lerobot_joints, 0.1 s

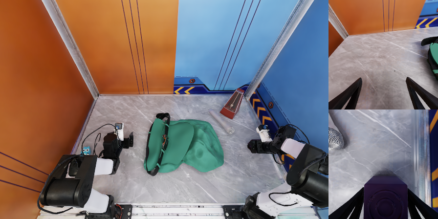R joints -34 96 49 -21 -15 -31, 314 -465 27, 46 0 -89, 0 -100 0, 83. L joints -1 90 18 48 1 4, 374 296 68, 91 -3 -40, -6 -100 -7, 92. Camera -60 57 793, 65 1 -76, 0 -100 0
{"right_j1.pos": -34.3, "right_j2.pos": 95.5, "right_j3.pos": 49.1, "right_j4.pos": -21.2, "right_j5.pos": -15.0, "right_j6.pos": -31.1, "right_grip.pos": 90, "left_j1.pos": -1.0, "left_j2.pos": 90.1, "left_j3.pos": 18.2, "left_j4.pos": 47.8, "left_j5.pos": 0.8, "left_j6.pos": 4.1, "left_grip.pos": 100}

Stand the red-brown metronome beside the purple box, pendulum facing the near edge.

{"right_j1.pos": -34.4, "right_j2.pos": 94.0, "right_j3.pos": 48.6, "right_j4.pos": -21.4, "right_j5.pos": -14.8, "right_j6.pos": -30.8, "right_grip.pos": 92, "left_j1.pos": -1.0, "left_j2.pos": 90.1, "left_j3.pos": 18.2, "left_j4.pos": 47.8, "left_j5.pos": 0.8, "left_j6.pos": 4.1, "left_grip.pos": 100}
